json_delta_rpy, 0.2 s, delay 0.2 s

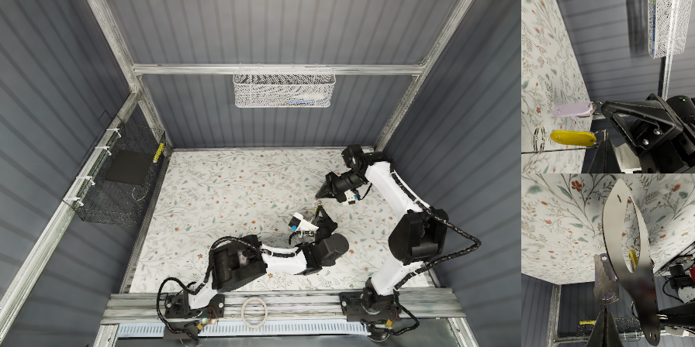R 329 -148 191, -2 66 -75, -99 7 9, 1. L 275 -144 187, 99 -10 -7, 5 -19 98, 2. Camera -104 78 900, 61 -1 -79, -2 -100 0

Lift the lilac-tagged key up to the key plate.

{"right": {"position": {"x": 0.0, "y": 0.0, "z": 0.7}, "grip": 0.00}, "left": {"position": {"x": -0.4, "y": -0.4, "z": -0.8}, "rotation": {"roll": -0.2, "pitch": -0.1, "yaw": 0.0}, "grip": 0.00}}
